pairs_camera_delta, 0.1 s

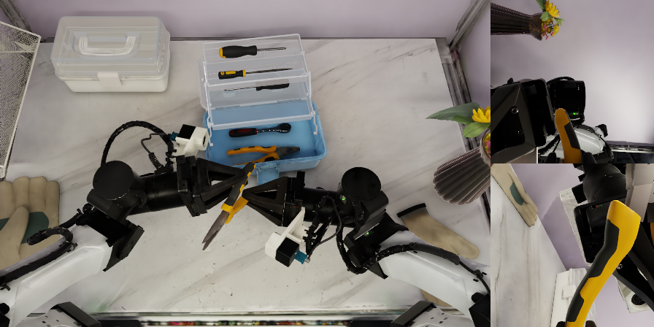R 9 59 685, -99 -12 11, 0 -68 -73, 12. L -11 24 630, 98 -17 -1, -9 -48 -87, 13. Camera 855, 0 -41 -91

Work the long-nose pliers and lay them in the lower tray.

R: position x=-6 y=+0 z=-12 rotation rx=-8.9 ry=-6.6 rz=+4.0 grip=-12 | L: position x=-9 y=-14 z=-39 rotation rx=+15.9 ry=+5.7 rz=-6.3 grip=-13
